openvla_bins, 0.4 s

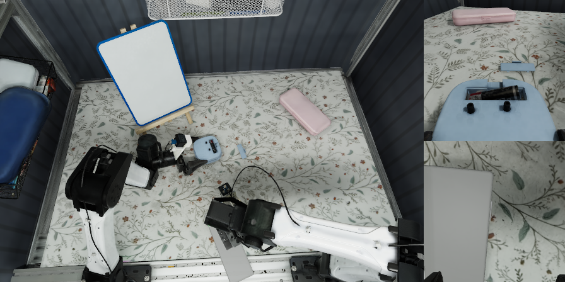R 80 238 710, -2 30 96, 89 -43 16, 83. L -44 34 879, 93 -21 29, 33 84 -44, 87. Camera 836, -2 -45 -89

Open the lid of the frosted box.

117 146 122 123 127 133 255 128 128 128 128 128 128 222
